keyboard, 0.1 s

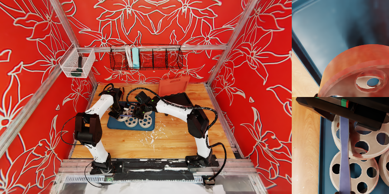R -105 727 430, -64 77 6, 10 1 99, 12. L -219 767 444, 0 100 0, 46 0 89, 41. Camera 865, -2 77 64, 100 2 0

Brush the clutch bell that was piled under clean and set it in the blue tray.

R> d2 f5 s2 l1 x12 L> r1 w1 q3 x21
